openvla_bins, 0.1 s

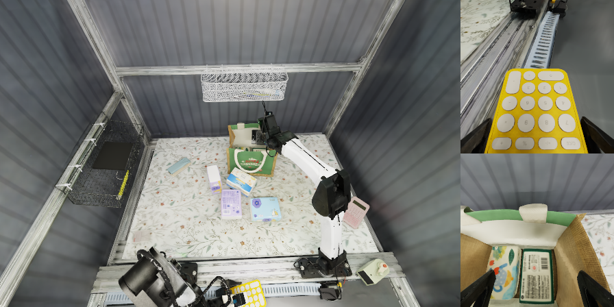R 171 -86 926, 3 -19 98, 100 2 -2, 90. L 45 546 703, 85 12 52, 27 75 -61, 90. Camera 903, -1 -62 -78

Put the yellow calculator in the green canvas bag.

128 128 128 128 128 128 255 128 128 128 128 128 128 243
